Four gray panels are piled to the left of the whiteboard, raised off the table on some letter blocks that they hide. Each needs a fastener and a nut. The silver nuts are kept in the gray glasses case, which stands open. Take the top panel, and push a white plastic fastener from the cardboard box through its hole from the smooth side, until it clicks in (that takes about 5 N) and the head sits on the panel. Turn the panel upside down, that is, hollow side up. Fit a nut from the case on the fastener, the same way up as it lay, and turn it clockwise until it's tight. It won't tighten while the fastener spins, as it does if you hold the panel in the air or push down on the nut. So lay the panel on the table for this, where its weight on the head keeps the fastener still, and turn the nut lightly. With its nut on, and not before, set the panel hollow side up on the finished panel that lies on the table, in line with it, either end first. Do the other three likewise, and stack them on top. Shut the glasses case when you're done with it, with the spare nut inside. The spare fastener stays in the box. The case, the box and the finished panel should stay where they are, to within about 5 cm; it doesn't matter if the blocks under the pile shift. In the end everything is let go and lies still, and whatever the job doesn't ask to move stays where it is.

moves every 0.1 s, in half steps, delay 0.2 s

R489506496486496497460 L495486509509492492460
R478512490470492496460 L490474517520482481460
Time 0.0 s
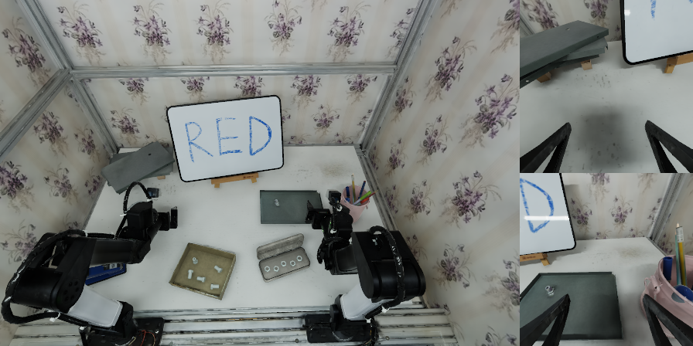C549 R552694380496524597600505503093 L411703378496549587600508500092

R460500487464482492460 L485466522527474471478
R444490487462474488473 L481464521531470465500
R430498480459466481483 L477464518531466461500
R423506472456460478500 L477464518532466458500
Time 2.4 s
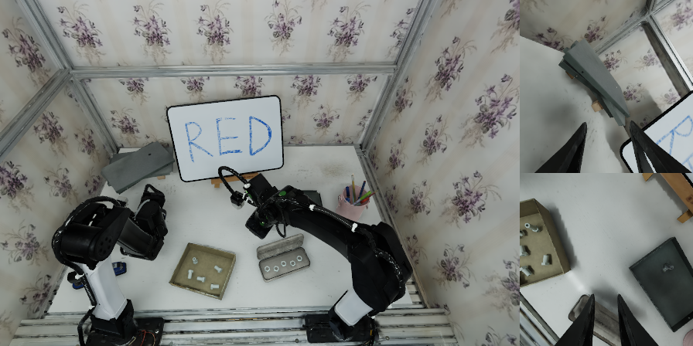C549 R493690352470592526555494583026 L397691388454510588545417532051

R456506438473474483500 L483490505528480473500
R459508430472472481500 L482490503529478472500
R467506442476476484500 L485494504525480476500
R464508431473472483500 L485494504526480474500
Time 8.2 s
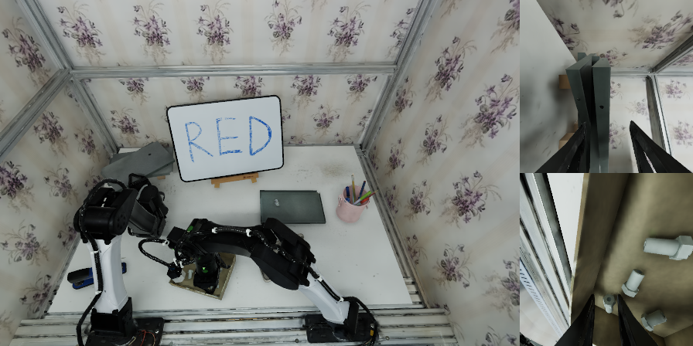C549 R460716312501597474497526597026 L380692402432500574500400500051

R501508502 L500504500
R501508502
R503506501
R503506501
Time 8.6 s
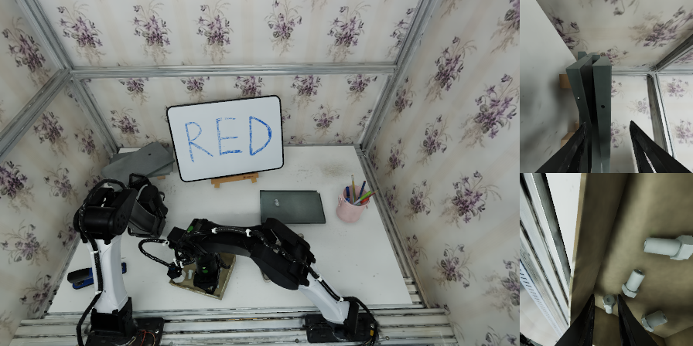C549 R460716312501597474497526597026 L380693402433501574500400501051

R503506501
R503506501
R503506503
R503504503 L499500498500498500460
R503502501 L499500498500498500460
R503500501 L500482500503500501469
L500462500506500504488
R501498502 L499464498506500504489
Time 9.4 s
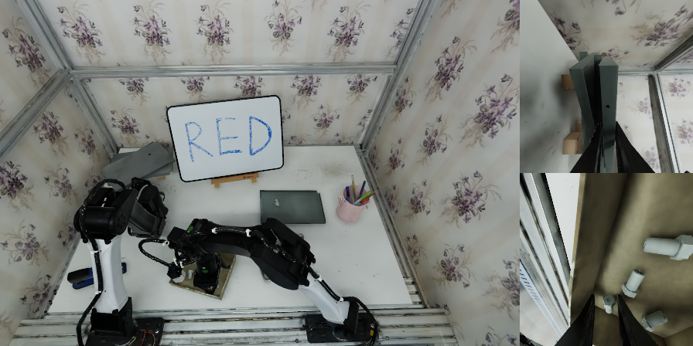C549 R460716312501597474497526597026 L380693402433501574500400502013

R501500502499500498474 L499452498507498506489
R501500502499500498474 L499442498509498507490
R501498502499500498486 L499434498510500509490
R500498500499500498486 L499434498511500506490
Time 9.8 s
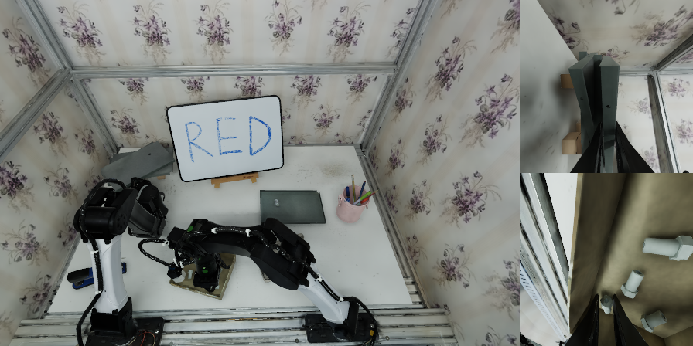C549 R460716312501597474497526597015 L380693402433501574501400502012

R500498500499500498486 L499432498513498505490
L499430498515498504490
L499426498517500504490
L499422498519500503490
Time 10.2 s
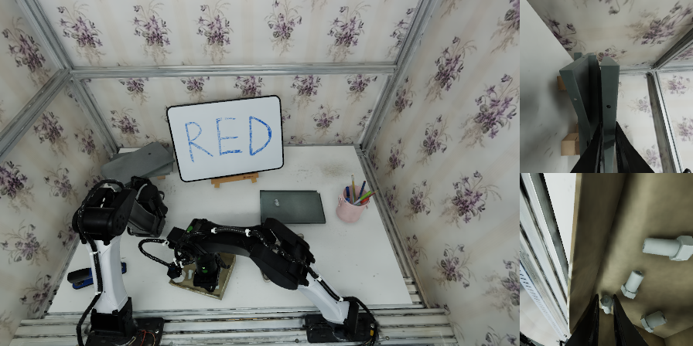C549 R460716312501597474497526597015 L380692402433501574504400504012

L499418498520500502490
L499420498522500501490
L499424498524500501490
L499426498524500501490
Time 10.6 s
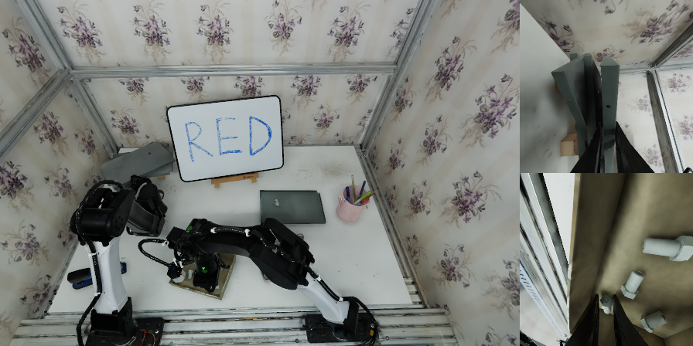C549 R460716312501597474497526596015 L380690402433501574506400506012

L499426498523500499490
L499426498523500499490
L499426498525500498490
L499432498525500498490
L499446498521500498490
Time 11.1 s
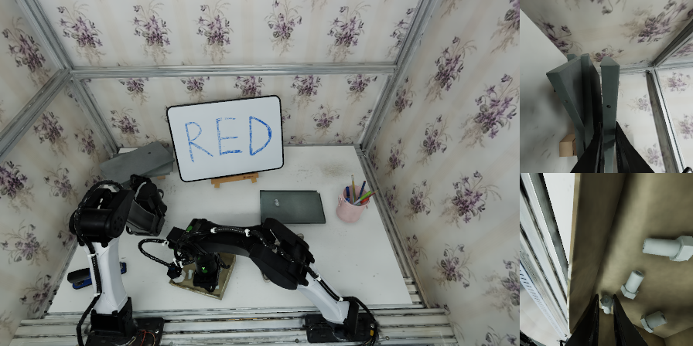C549 R460716312501597474497526596015 L380689402433500574507400506012

L499466498516500497490
L499482498510500498490
L498492501506500499490
hold
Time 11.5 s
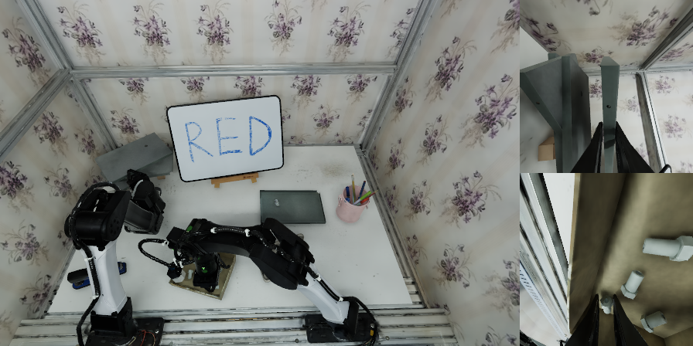C549 R460716312501597474497526596015 L380682402433494574506400498012

hold
hold
L501504502
L501504502
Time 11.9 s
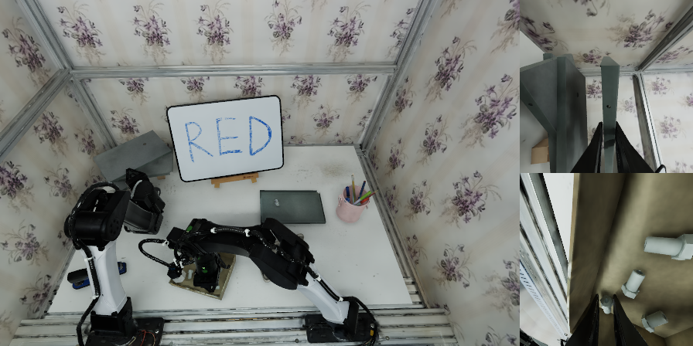C549 R461716312502596474498526596015 L380680402433492574506400495012

L501504502
L501504502
L501504502
L501504502
L501504502
L501504502
L501504502
L501504502
L501504502
L501504502
R506470499499500498490 L501504502
R514440496498500494490 L501504502
R523416492496500491490 L501504502
R527428491496502491490 L501504502
R517430508499508498490 L501504502
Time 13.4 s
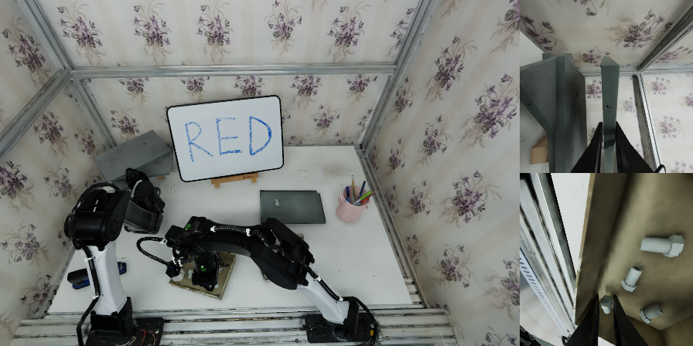C549 R460714312502596474498526596015 L380680402433492574506400495012

R503424527504514509490 L502506499
R492422536506516515490 L502506499
R491424556509526520490 L502506499
R493432566508534523490 L500506500
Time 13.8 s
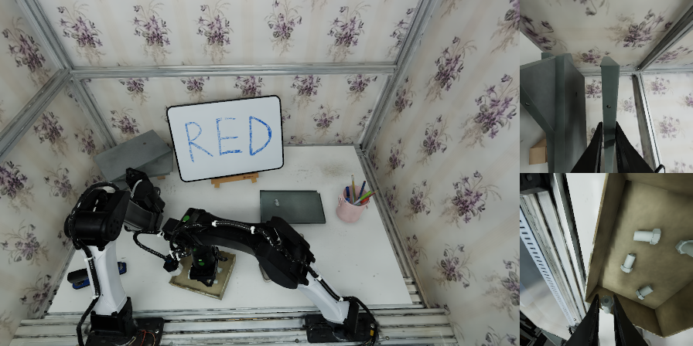C549 R460705314502596473500527596015 L380680402433492574506400495012

R499448553506530519490 L502504499
R495454550506528519490 L496494471500504500490
R493456544506526519490 L491484443500506500490
R494456546506528519490 L487472419500510500490
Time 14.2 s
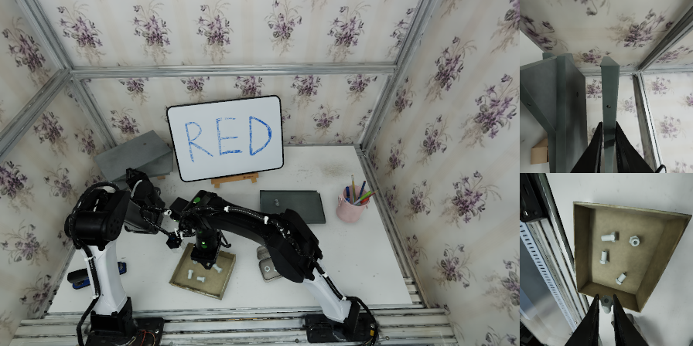C549 R459698323492597477511524596015 L380680402433492574506400495012

R494458537505522517490 L483450431508506499490
R495456544504526520490 L486444432510508498490
R494454548505528522490 L489462429501510497490
R495450554506530524490 L490482411490512498490
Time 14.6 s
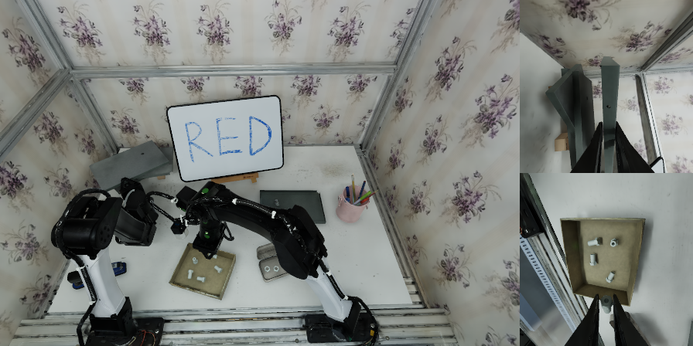C549 R459695331484597481523522595015 L378681392436496577507400500012

R496456541506524519490 L490486437493508499490
R497452549507528521490 L504500439484512494490
R497448560506534524490 L516518436472518490490
R496452552508528523490 L518524440472516490490
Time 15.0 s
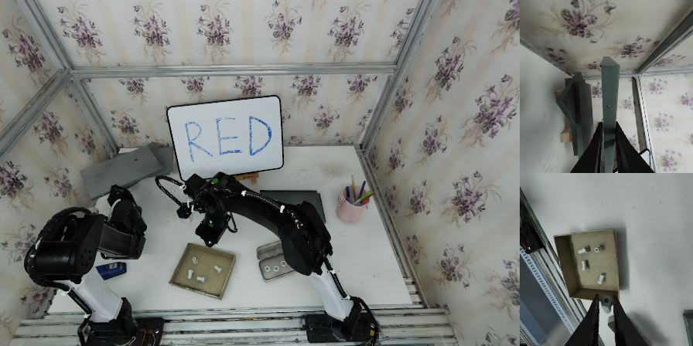C549 R459691339476596486535522591015 L376677381439499579506400503012

R499446564508532525490 L526514439473516488490
R498442566509534527490 L539516438471520484490
R496446556508530525490 L539520438472520486490
R497444560508530525490 L549518437477522486490
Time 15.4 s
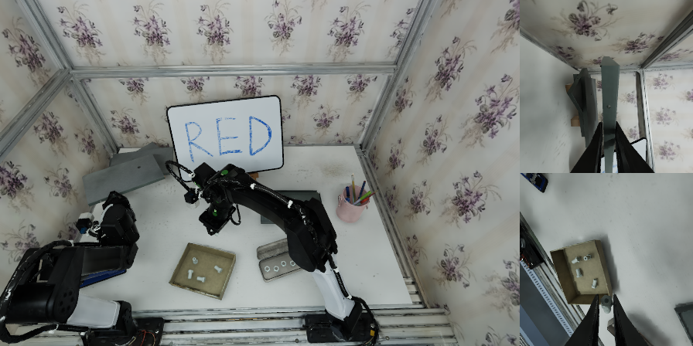C549 R460688347468594493547523585015 L379676372446509584502401512012

R497442560509530527490 L560526442474524485490
R496440563512530528490 L566532437472526486490
R498434566513532529490 L576534448471526488490
R498432566513532529490 L580542463469524489490
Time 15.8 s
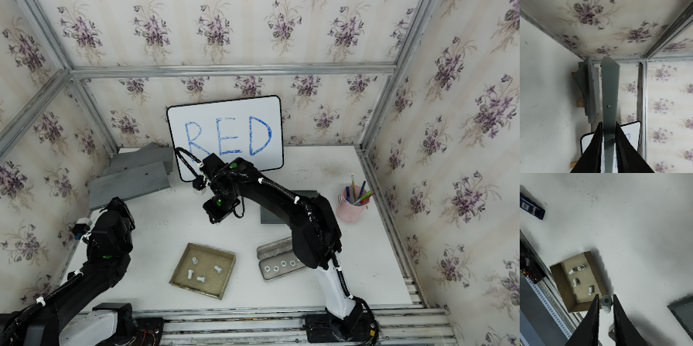C549 R461685356461592500558525578015 L387672364458517589497402517012

R500434565512532528490 L585548475466524491490
R497444549510522524490 L553530482476512495490
R499444548509524522490 L547512488483508496490
R502440551510526524490 L551506498485506496490
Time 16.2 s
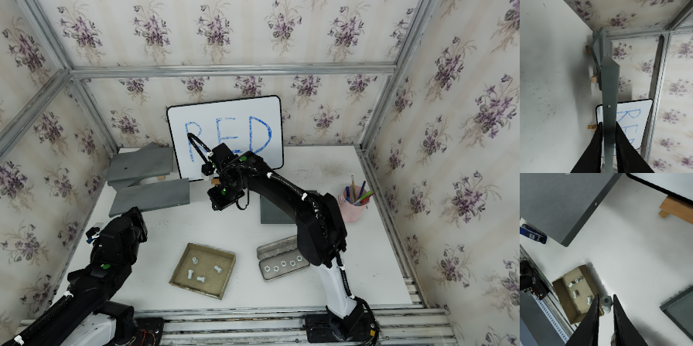C549 R462681364455589508566527569015 L401677359475530592496405530012

R507434558510530524490 L564508503483508496490
R504436550512524523490 L546504502488506497490
R500440535512516519490 L543506503489502496490
R493444520513508516490 L544504505489500496490
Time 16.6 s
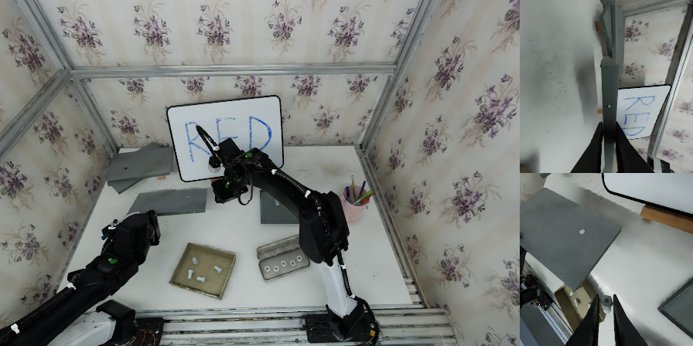C549 R464680372452587514574531559015 L415682359488543589499410543012

R493448514513504514490 L552502510489502496490
R492448512513502514490 L548498510493502494490
R491448510514502513490 L522492506498498496490
R492448512514502513490 L512500503499496498490
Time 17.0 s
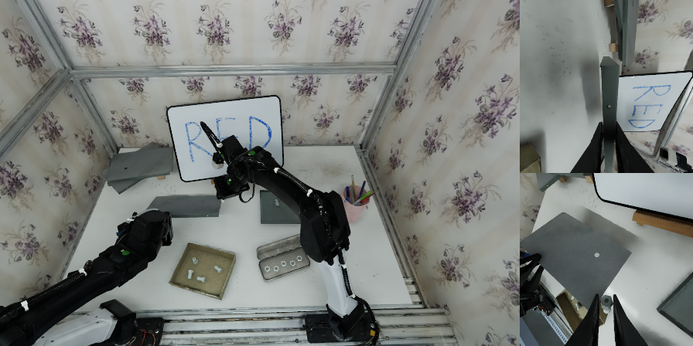C549 R465679374451586516576533556015 L425685360495551586500414551012

R493454509512502512490 L508506503
R494474507508500508490 L510508502498496501490
R497494503 L507502506
R499508503 L505496507504494498490
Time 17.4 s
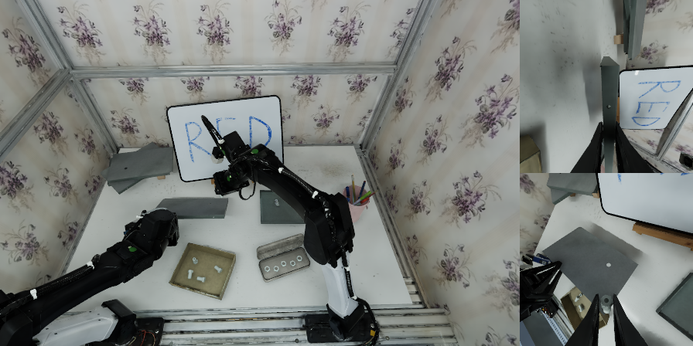C549 R464672375447582521575534557015 L429688360497554584500416554012

R500510500 L504492509506494498490
R500510500 L506492508506496499490
R501510502 L507492510506496499490
R501510502 L504488509508496499490
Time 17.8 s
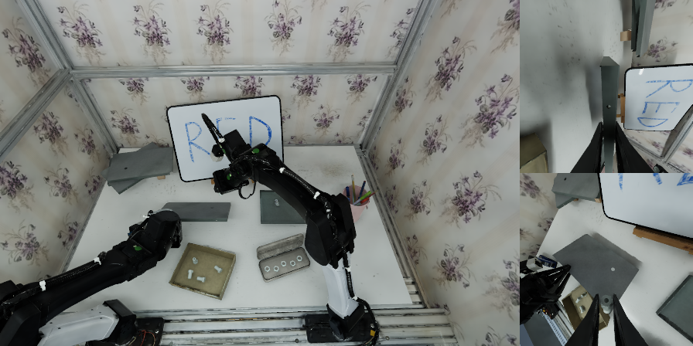C549 R463671375446581522574534558015 L430692360498557582500418557012

R501510502 L499486507508494499490
R500510500 L497482508508494499490
R500510500 L496482506508494499490
R500510500 L493484505507494501490
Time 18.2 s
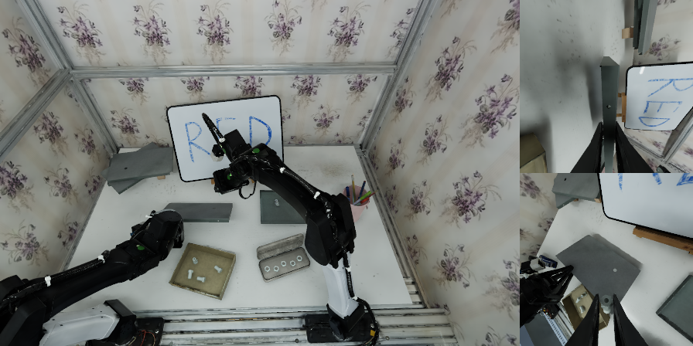C549 R464671375446581522574534558015 L431693360498557582500418557012

R500510500 L493484505507494501490
R500510500 L493484505507494501490
R500508500 L493486505506494499490
R500506500 L495488504504496500490
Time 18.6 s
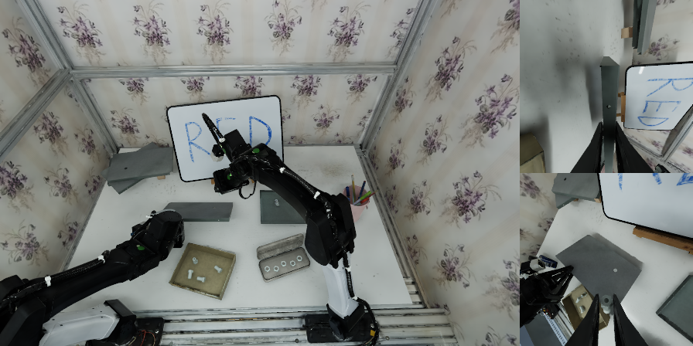C549 R464671375446581522574534557015 L432692360498557582500418557012

L497490503
L499492503
L500494500
L500496500
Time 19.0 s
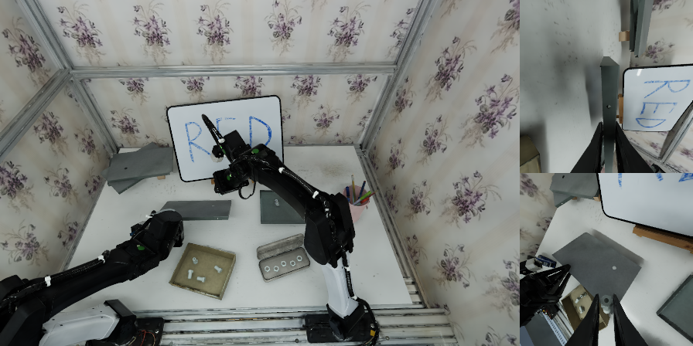C549 R463672375446582521574534557015 L431691361496555583499417555012

hold
hold
hold
hold
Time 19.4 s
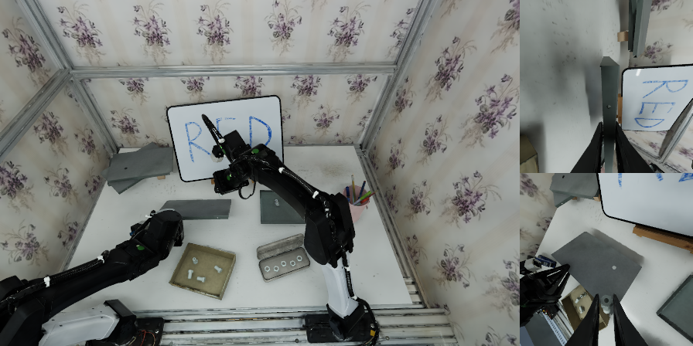C549 R463672375446582521574534557015 L431691361496555584499416555012

hold
L503504501502500499490
L503508503
L503512503
L501522502
L499532498
L498540494
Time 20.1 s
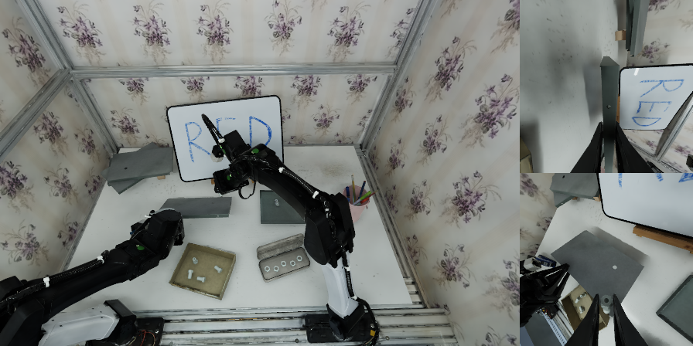C549 R463672375446582521574534557015 L431689362497553585498415553012

R491524515502496506490 L494546492
R484550529506490513490 L493548490495500504490
R478572540508486518490 L494544492495500504490
R480586535505488511490 L494544492494500502490
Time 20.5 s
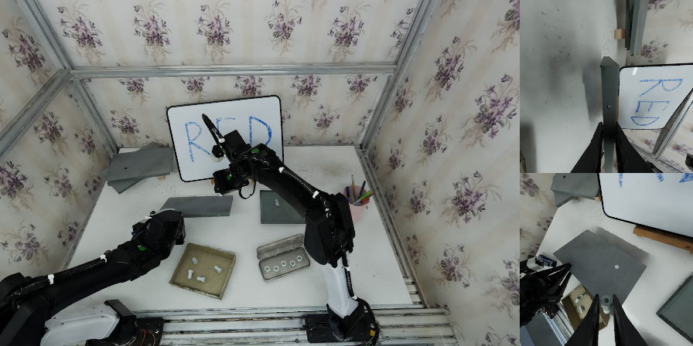C549 R463672376445581521573535558015 L432690363498552586497414551012

R481574526503490507490 L494540492494500502490
R481552517505492507490 L494540492495500504490
R486530508505494507490 L495540489493500505490
R487528506503496503490 L493540490493500505490
